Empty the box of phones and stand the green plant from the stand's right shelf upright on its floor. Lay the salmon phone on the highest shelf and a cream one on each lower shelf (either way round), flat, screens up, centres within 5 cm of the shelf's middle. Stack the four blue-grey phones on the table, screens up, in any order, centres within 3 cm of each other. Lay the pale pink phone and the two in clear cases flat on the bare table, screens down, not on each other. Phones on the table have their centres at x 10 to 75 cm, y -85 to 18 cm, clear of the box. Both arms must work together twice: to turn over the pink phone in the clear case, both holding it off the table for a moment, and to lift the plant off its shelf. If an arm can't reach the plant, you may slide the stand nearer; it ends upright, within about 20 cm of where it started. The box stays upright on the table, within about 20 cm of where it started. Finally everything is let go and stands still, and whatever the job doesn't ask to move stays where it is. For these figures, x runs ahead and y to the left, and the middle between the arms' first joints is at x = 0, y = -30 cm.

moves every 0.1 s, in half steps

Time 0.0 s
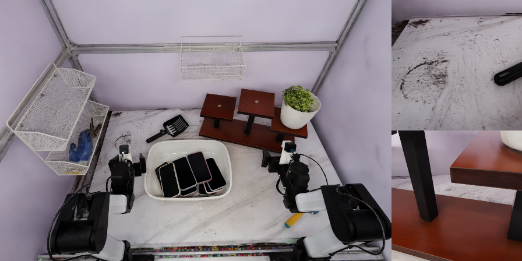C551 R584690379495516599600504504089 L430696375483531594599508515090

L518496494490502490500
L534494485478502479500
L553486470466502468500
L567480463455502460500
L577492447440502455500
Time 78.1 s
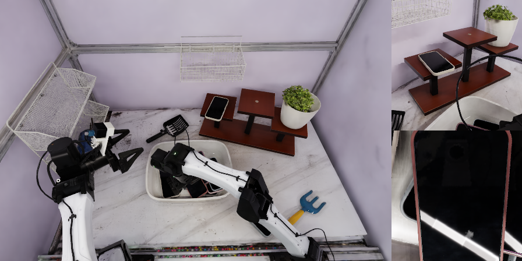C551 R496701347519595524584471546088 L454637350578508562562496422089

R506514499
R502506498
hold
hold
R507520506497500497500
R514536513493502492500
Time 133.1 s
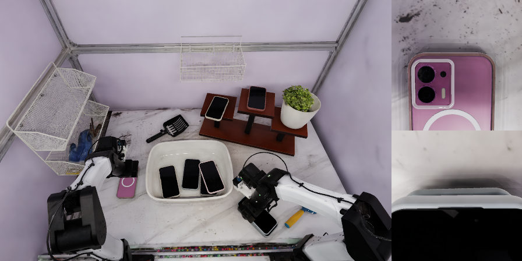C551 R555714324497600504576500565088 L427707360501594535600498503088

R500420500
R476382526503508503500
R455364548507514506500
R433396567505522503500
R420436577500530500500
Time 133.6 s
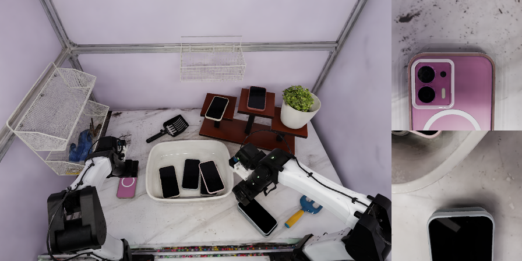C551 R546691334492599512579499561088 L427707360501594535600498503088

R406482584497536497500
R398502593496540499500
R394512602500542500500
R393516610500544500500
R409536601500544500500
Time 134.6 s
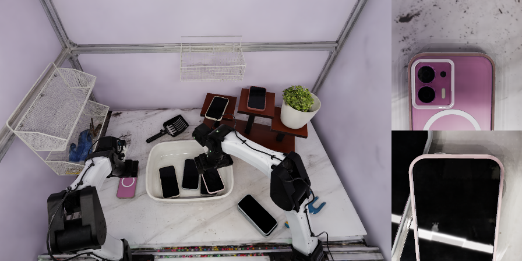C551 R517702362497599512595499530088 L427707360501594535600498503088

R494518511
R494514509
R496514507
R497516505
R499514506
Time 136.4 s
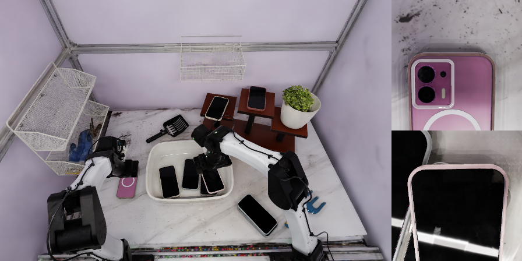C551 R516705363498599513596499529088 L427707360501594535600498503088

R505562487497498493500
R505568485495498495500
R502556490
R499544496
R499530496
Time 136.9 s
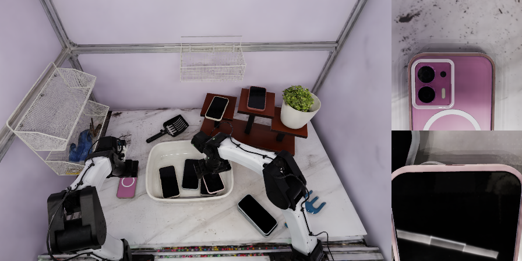C551 R517714363499599512596497529088 L427707360501594535600498503088

R499524494
R502518492
R504518491
R504518489
R505518487495500495500
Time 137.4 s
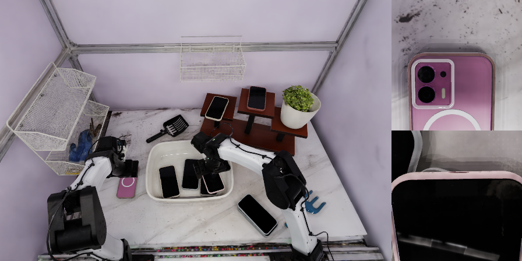C551 R516715363499599513596498529088 L427707360501594535600498503088

R504516489
R504510491
R504504493
R503500495
hold
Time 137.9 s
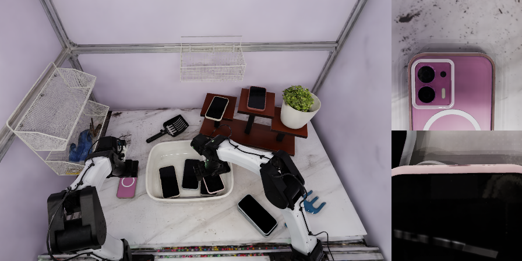C551 R517717362500599511596497529088 L427707360501594535600498503088

hold
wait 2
R500498500502500500475
R500498500502500500475
R500496502502500500486
R500496500500500500488
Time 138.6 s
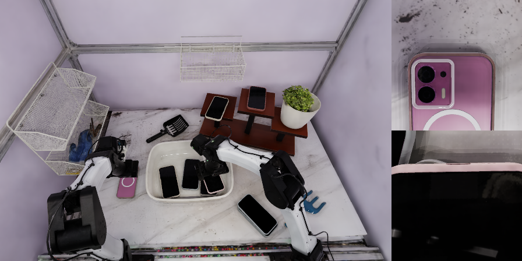C551 R517717362500599511596497529075 L427707360501594535600498503088

R500496500500498500488
R500496502502498500488
R500470500 L517460506503492495500
R500442500 L534418511507486487500
R484422499504512521490 L561378509513478468500
R463404500510524541490 L586364500514476452500
R440406504513536566490 L604398483509480430500
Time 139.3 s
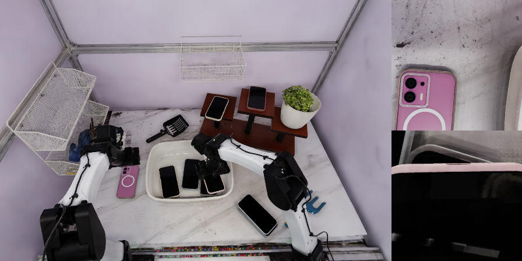C551 R517712360497599511597501523075 L434686364509588546598484511088

R425410505516540581490 L613436477503488417500
R405412515515540591490 L613466479501496408500
R391408524518536598490 L612474483504502405500
R377386531518532606490 L607472486508508404500
R373364530519526610490 L604460491513512402500
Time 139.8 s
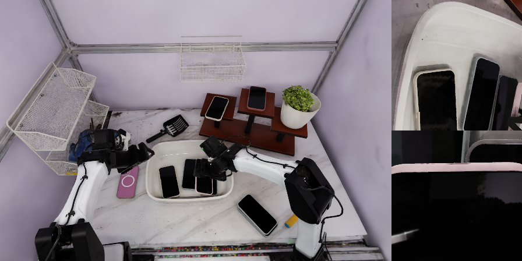C551 R508707357465592519593536501075 L452679360545574549580442515088

R377334519519518614490 L597444494516516403500
R386314508518512618490 L593434493516518403500
R408296491515504620490 L586422488514524405500
R425282480515498622490 L579410482514530407500
R446270464513490619490 L567400473510538416500
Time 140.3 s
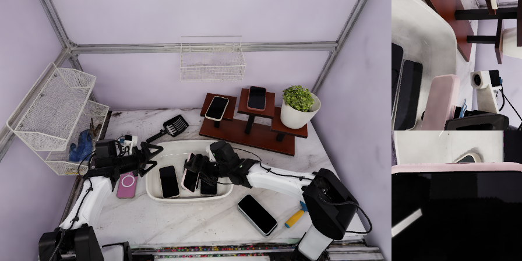C551 R496692354426561529561578489075 L467672358579536549536407509088

R463260451516484618490 L557398463508546424500
R478272448519480604490 L559406453506550444500
R491288447521478592490 L563428444502550460500
R491326463522482568490 L576456451501538476500
R493362476522486550490 L580478462501524486500
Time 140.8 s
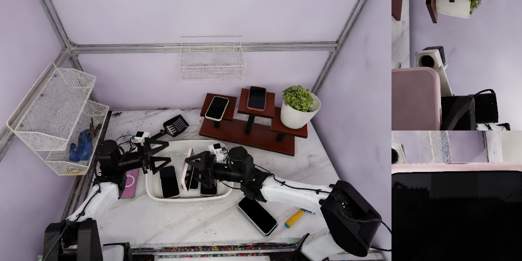C551 R493670346406521526518598488075 L480656351596503528502400504088

R493388486523490536490 L556494479501512494500
R494404489522490529490 L526502495
R496412489523492525490 L503508505
R496414489523492525490 L499510506
R497420493522494523490 L499510504
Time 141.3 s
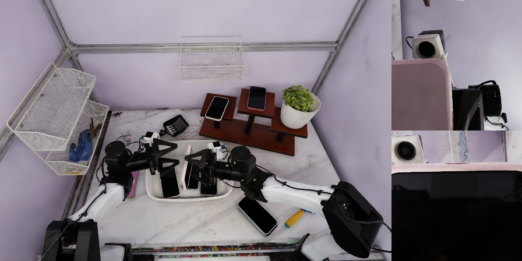C551 R492664344404513524511599490075 L485655349597501523500400504088

R499432496519496518490 L499510504
R498452500516498514490 L500510502
R497468503510500508490 L500510502
R499482506507500506490 L500508502
R499488506 L500506502
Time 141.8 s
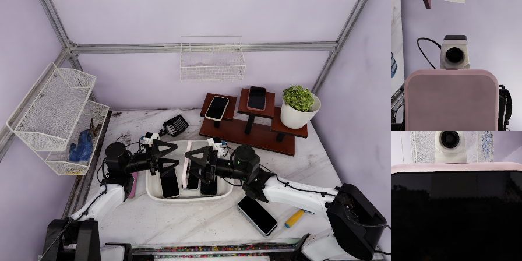C551 R492658343403505522505600497075 L485656349597501524500400504088

R499496506
R499502506
R499506504
R499508504
R499510504
R499510504
R500510502
R500508502
R500508502
R500508502
R500508502 L517498506500502500500
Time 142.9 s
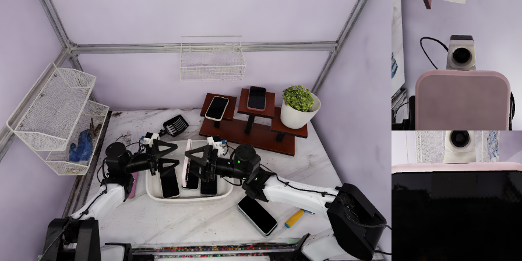C551 R492656344402503522503600499075 L485656350597501524500400504088

R498508502 L532494511500504498500
R500506502 L538492514
R500504500 L538482512507502497500
L530472511509500498500
L529470508509498498500
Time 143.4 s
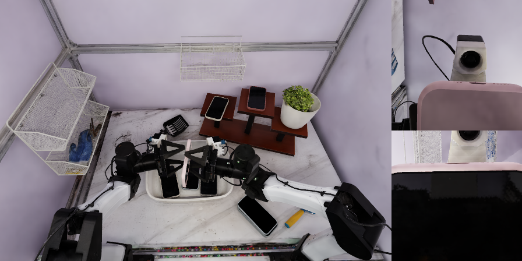C551 R492657344402504522504600499075 L491659350598502521500400506088

L529472506509498498500
L530476504507498497500
L526476501506502499500
R495500493 L523476497506504499500
R494500489 L520476492506508499500
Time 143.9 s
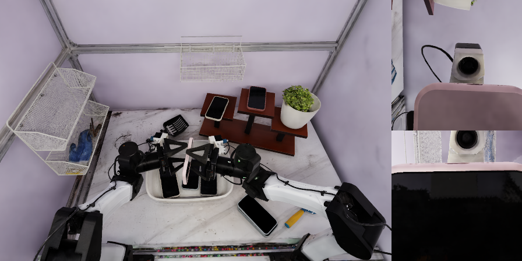C551 R493657346403504525504600498075 L493658353596502527500400506088

R495500487 L521476490506508499500
R495500487 L519476490506510499500
R495500487 L519476490506510499500
R495502487498494500490 L519478490509510498475
R495504485498494500490 L517480487507510497475
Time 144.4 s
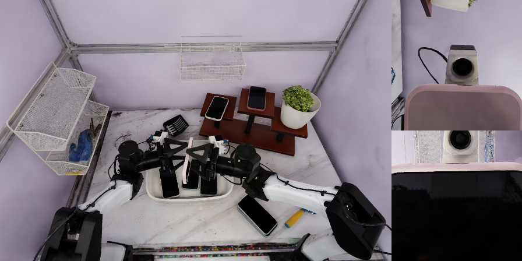C551 R493657346404505526504600498075 L493657353596501527500400504071

R493500484500492500490 L517486485504510499487
R493496484502492502490 L518494483502510500500
R493496484500492502490 L518496483500510500500
R495496485500494502490 L517496485500510500500
R495496485502494502490 L517496485502510500500
R495496485502494502490 L515496485502510500500
R493496484502492502490 L517496485502510500500
R493496484500492502490 L517496485500510500500
R495496485500494502490 L517496485500510500500
R493496484502494502490 L515496485502510500500
R493496484502492502490 L515496485502510500500
R493496484502492502490 L515496485502510500500
R493496484500492502490 L518496483502510500500
R495496485502494502490 L517496485500510500500
R493496484502492502490 L515496485500510500500
R493496484500492502490 L515496485502510500500
R493496484500492502490 L515496485502510500500
R493496484502492502490 L488498487502510500525
R493496484502492502490 L461500492502510500525
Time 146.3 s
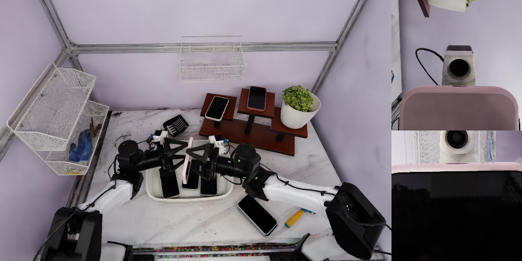C551 R493657346404504526504600498075 L493656353596500527499400504075

R495500485500494500490 L463498490502510500514
R503502503 L467498499
R510502519500508500490 L482498500
R510502519500508500490 L487496501
R507502516500508500490 L487498503
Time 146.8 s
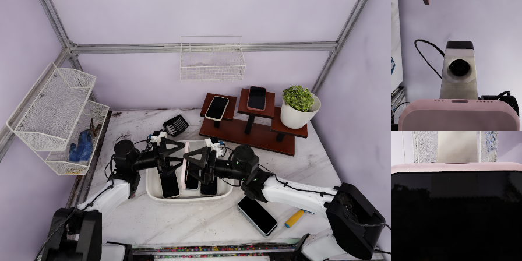C551 R491657342402504519504600498075 L491656351598500521500400504088

R507502514500506500490 L487496505
R504502509 L489496506
R503502507 L493496505
L495496503
L498498502
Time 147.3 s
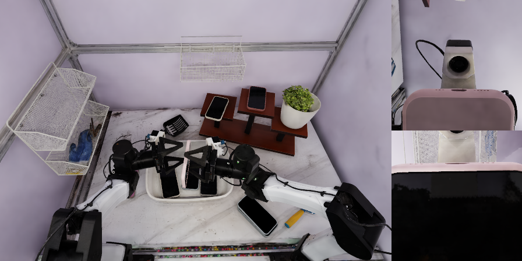C551 R492657343402504521504600498075 L489656352598500522500400503088

hold
hold
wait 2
L511500498
L519498498
L525498497
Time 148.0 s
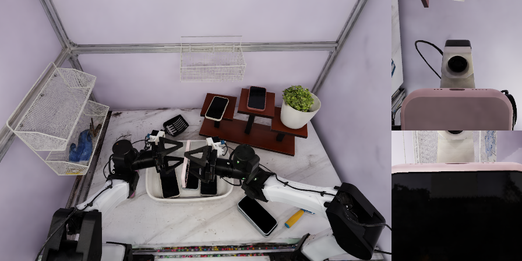C551 R492657343402504521504600498075 L490656351598500522499400503088

L529498496
L531498498
L531498500
L522498503
L511498504
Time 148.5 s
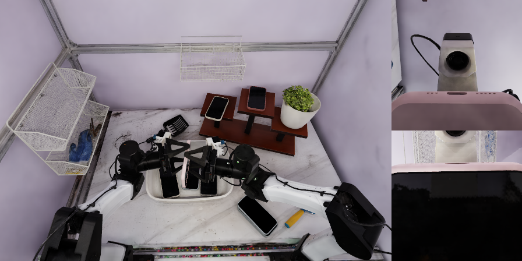C551 R491657343402504521504600498075 L495656350598500520499400503088

L505498507
L505498505
L505498505
L505498503
L503498503500498500475
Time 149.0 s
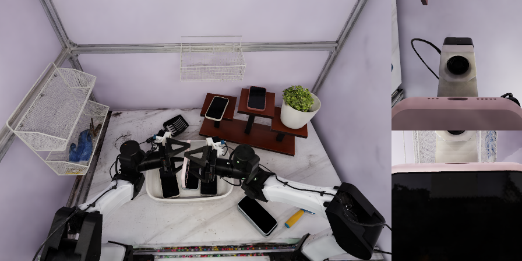C551 R492657343402504521504600499075 L496656351598500522499400503082

L502498500500498500475
L500498500500500500486
L500498500500500500489
L500498500500500500489
L500500500500500500489
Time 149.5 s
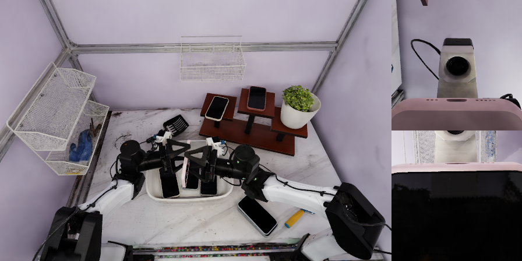C551 R492657343402504521504600499075 L496656351598500522500400503075

hold
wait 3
R500500498498500500514
R500500500498500500514
R500500498498500500511
R500506498 L500496498
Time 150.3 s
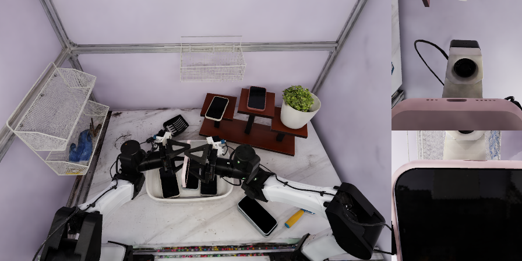C551 R492656343402502521502600500088 L496656351597501523500400504075

R500508498 L500496498
R500508498 L500496498
R500508500 L500496498
R500508498 L500496498
R500506498 L481498494510502502490
L459502489515502505490
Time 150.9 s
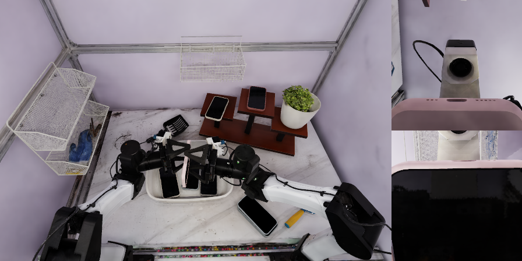C551 R492657343402504521503600498088 L496656351597501523500400504075

L476512466537504518490
L499524445551506527490
L524540425562512538490
L532558425562512544490
R500498510 L542570409561524552490
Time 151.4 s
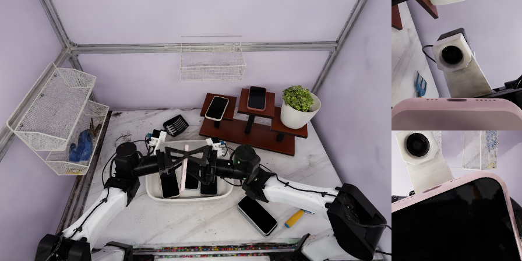C551 R492657342402504519504600498088 L494657345596510527519407467075

R499502512500508500500 L539572404560528554490
R499502512500506500500 L525564413560526556490
R499492512503506503500 L520562414553528558490
R534490513508506502500 L515562411544534563490
R569490511511506498500 L510564406537538565490
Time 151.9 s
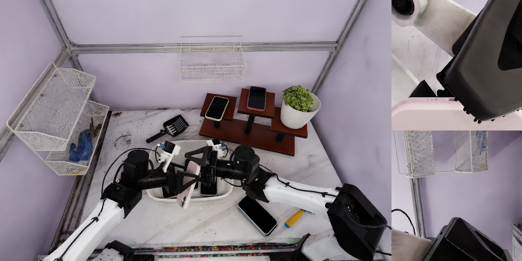C551 R494659344403508521507600494088 L500662331592531525539442429075

R555514528512504474500 L498568412534536569490
R520538531511498447500 L482562431538530569490
R483574533504492423500 L469548444543530568490
R474608535497490409500 L462542449545532567490
R483642531491494400500 L451546453541536568490
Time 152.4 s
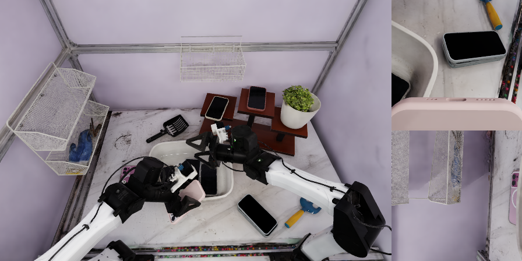C551 R495659357410530531533594505088 L499670318578559518536479409075

R495656525488496393500 L443552453538538571490
R506652520488496393500 L427566458529540574490
R514640519488496393500 L414580461525542577490
R524632520489496396500 L395608463510540576490
R533628517490496394500 L386628459498540575490
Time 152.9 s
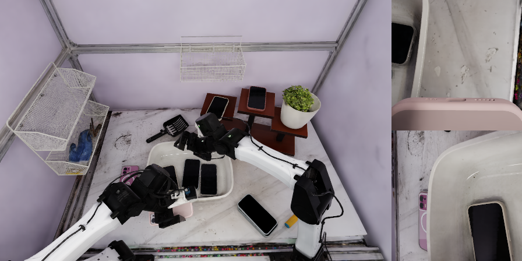C551 R489677370441573534579561504088 L487681312553583515515509401075

R540628513490496394500 L392652459486534565490
R545624512490496394500 L399670458476526554490
R554626503491496400500 L428658464480518537490
R562626495491496406500 L458634475488512520490
R566622477487496428500 L484588488496508507490
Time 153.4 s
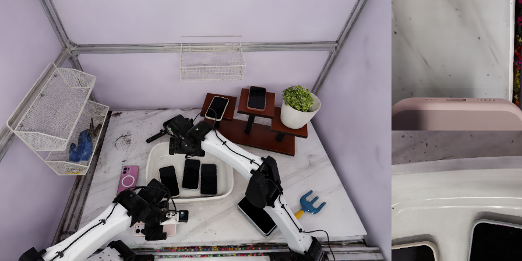C551 R489696379484591539599515505088 L473709306530596501500501400075

R558610469486498450500 L494556499
R548576465484498468500 L498538502
R531544472488498481500 L493540494
R515512479491498492500 L486542487491498504490
R513510478491498494500 L485538485491498506490
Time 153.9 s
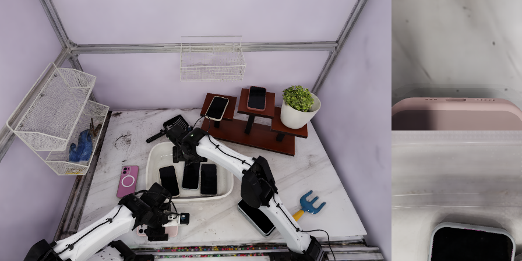C551 R494706378498593537600501505088 L474716308531595504498505400075

R514510474489496494500 L485528485491498506490
R516510473488496491500 L485520483491498506490
R513504476489496494500 L484518480489498506490
R508500479491498496500 L482518478488498508490
R503496484494498499500 L482520478488498508490
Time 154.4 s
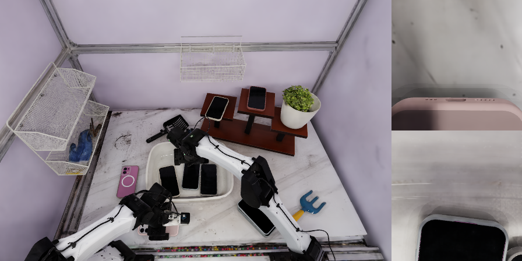C551 R496708376501594534600497506088 L475716309532595505498506400075

R500496490 L481520475488498508490
R497494495 L482516478489498506490
R498494498 L485510483491498504490
R498492500 L492504488493500503490
R500492502 L496502491
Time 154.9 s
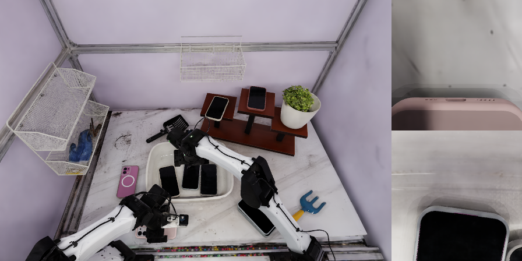C551 R496709375501595532600497507088 L473718306529596501499502400075

R500494502 L499502494
R500494502 L501500496
hold
hold
hold
hold
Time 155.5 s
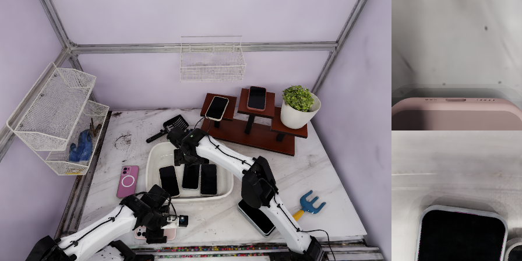C551 R496708375500595533600497507088 L472719306528596500499501400075

L502500500500500498515
L502500500500500500515
L502500500500500500511
hold
hold
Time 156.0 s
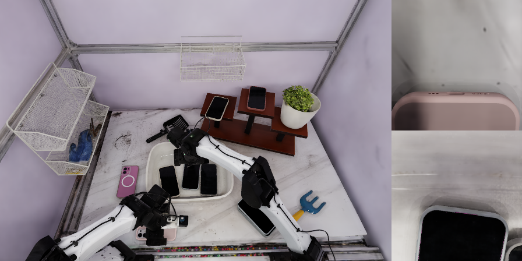C551 R496708375500595533600498507088 L472719306529596500499500400088

hold
R501522523 L500466500
R505540544 L500434502
R504540540 L501414504
R504544529 L500414500
R505548513495500495500 L492450488
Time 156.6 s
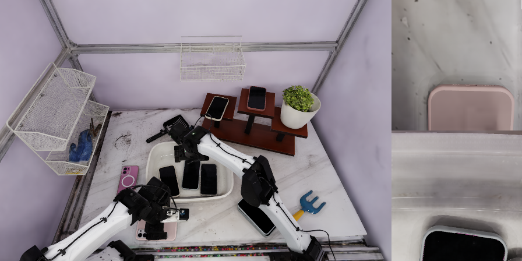C551 R496707380498594535600500507088 L474706308531595503499504400088

R501544504493500494500 L489478483493500505500
R501554504493500496500 L489496483493498505500
R502564502493500496500 L494496491
R502564498493500494500 L497494495
R502558498495500495500 L498494498
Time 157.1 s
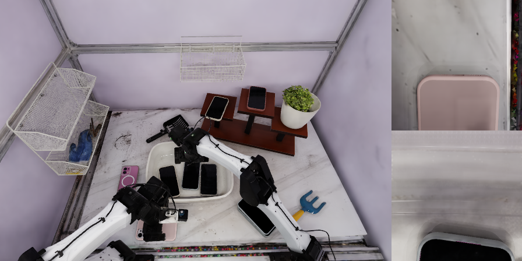C551 R495711380498594534600499507088 L472706306529596500499500400088

R502552500 L500494500
R504554499 L502494502
R504546499 L502494502
R504536501 L502496502
R489530502
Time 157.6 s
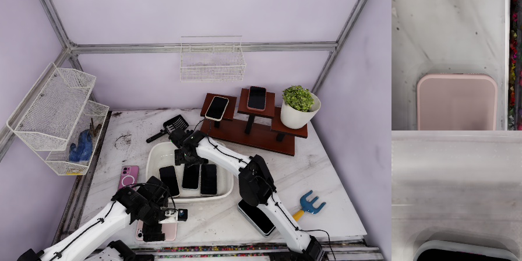C551 R495715380498594534600499507088 L472705306529596500500500400088

R480530500
R487560485488500487500
R506590464480502477500
R515586458478502477500
R519576461479502481500
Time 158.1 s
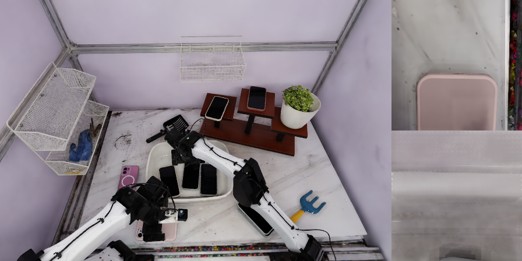C551 R492717382501593536600496508088 L472705306529596500500500400088

R518574463479502483500
R518574465481502486500
R502542464487502495500
R488510463495502505500
R491510447495502505500
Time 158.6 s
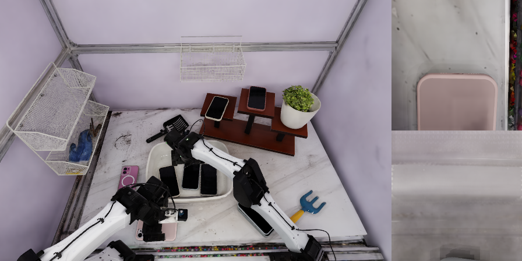C551 R492717382502593538600495507088 L472705306529596500500500400088

R492512431491502506500
R492512439489502504500
R493512458489502504500
R493512474489502504500
R497512477489502504500
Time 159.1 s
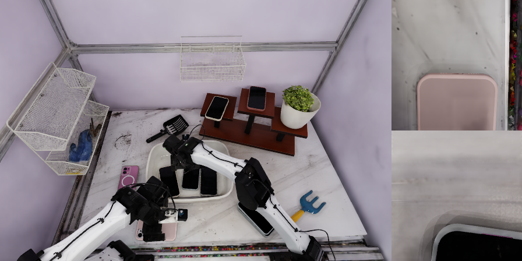C551 R492717376501592538600496507088 L472705306529596500500500400088

R497512475489502504500
R497512475489502504500
R495512476489500502500
R497512477489500502500
R496512479490498500500
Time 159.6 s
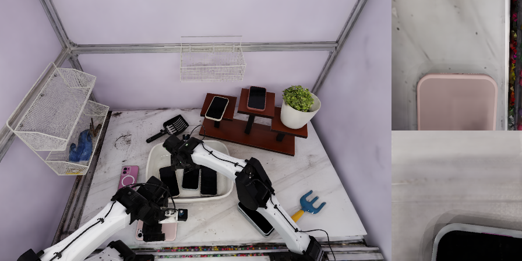C551 R492717376500592538600497505088 L472705306529596500500500400088

R496512479490498500500
R496512479490498500500
R496512479490498500500
R496512479490498500500
R496512479490498500500
R496512479490496500500
R496512479490496500500
R496512479490496500500
R497496485490496500500
R498478491490496500500
R507474506492498498500
